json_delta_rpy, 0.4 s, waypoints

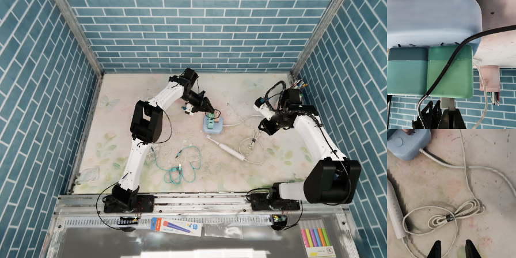R 296 -267 145, 33 25 -91, 61 -80 0, 25. L 408 -55 103, -22 -80 -57, 97 -25 -1, 6. Camera -157 50 930, 49 -2 -87, -2 -100 1

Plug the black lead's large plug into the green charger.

{"right": {"position": {"x": 0.0, "y": -0.1, "z": 0.1}, "grip": 0.26}, "left": {"position": {"x": 4.5, "y": 2.1, "z": 7.3}, "rotation": {"roll": 0.1, "pitch": -1.2, "yaw": 1.3}, "grip": 0.00}}
